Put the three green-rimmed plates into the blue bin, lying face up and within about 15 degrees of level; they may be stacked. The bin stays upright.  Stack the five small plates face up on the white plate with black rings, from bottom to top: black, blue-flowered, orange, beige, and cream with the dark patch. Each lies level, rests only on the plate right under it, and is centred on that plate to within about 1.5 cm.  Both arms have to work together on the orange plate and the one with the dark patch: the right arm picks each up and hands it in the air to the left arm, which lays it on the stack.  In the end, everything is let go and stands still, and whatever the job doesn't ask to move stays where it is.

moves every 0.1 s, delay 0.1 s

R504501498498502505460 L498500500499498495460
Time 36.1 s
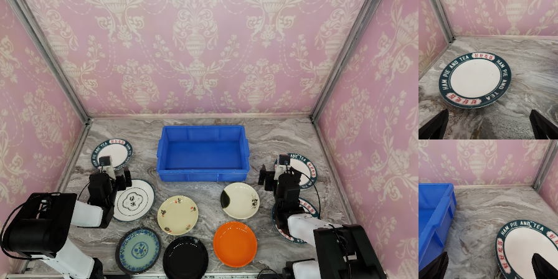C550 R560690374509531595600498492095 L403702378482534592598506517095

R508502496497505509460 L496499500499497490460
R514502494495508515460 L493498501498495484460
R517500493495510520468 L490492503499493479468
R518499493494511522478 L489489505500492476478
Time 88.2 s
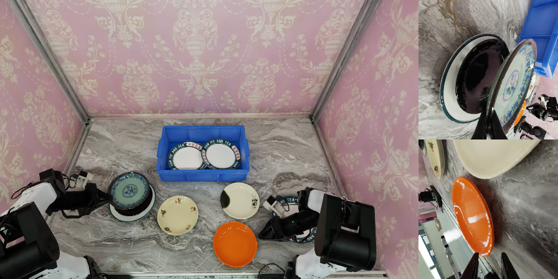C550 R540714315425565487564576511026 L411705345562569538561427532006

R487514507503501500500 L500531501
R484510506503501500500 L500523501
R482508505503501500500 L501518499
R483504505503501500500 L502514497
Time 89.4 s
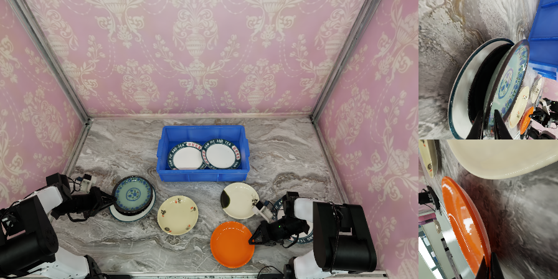C550 R533717313426565485565576509004 L408709346561568541561427531013

R501491507503499500500 L484481474497502500500
R501484507504499500496 L503474473497504499500
R501472508504499500496 L531469470495505498500
R501464508504499500496 L546466470495504498500
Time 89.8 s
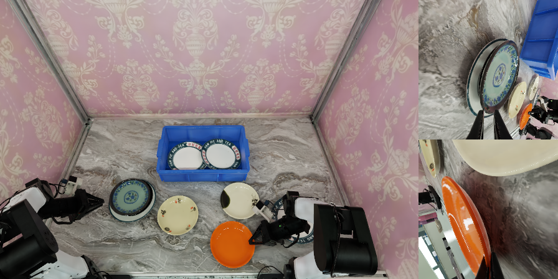C550 R533712314426565486565576510004 L405697340559568543563428528013

R495462509502497501496 L552472473494503497527
R488464509501495501496 L550484474491501495527
R482467510499494502496 L544494476488498494515
R485476508499496502496 L528503483488496495500
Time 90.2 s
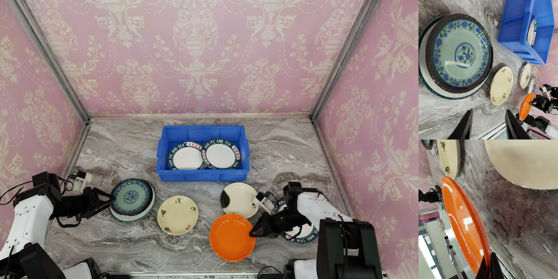C550 R530702316427566483564575514004 L422687335563567539564427522039

R481480514500498502496 L526502486490496496500
R475482518500498503496 L528502487491496497500
R467480524502496504496 L535499486492499498500
R475484524503499504496 L522502491493497499500
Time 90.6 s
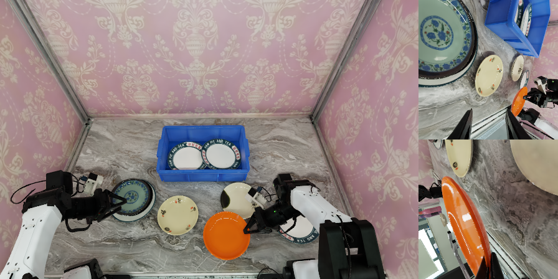C550 R524698317428566478564575515004 L432683330567565535562424522039

R474488527503500504496 L519504495493495500500
R470490529503499504496 L522505497493495501500
R463489533504497504496 L531503495495498501500
R471489530505499505496 L518505499496496502500
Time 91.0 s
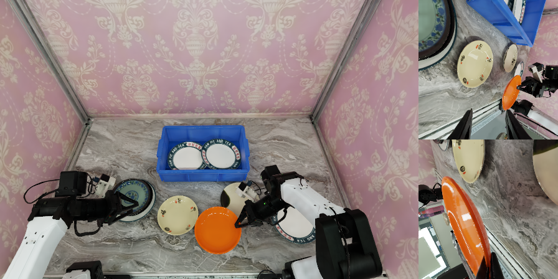C550 R517697322429565474564576516004 L443679326571564529560423521039

R471492531505500505496 L517505503497494502500
R470495530505500504496 L518506504497494503500
R466496531505498504496 L524505502498497502500
R469495531506498505496 L519505505499495502500
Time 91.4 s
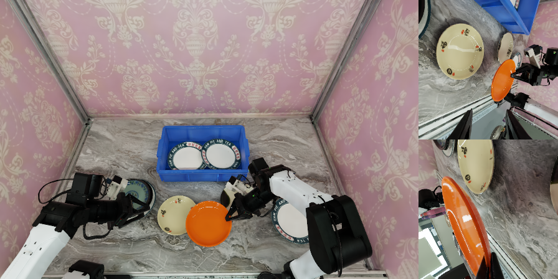C550 R510697327429565472563576516004 L453677322574563524560423521039

R478494526506500505496 L508506511500492503500
R480494523506500505496 L506507512501493503500
R481494520506500505496 L507507511502494503500
R479495521506499505496 L508506510503495502500
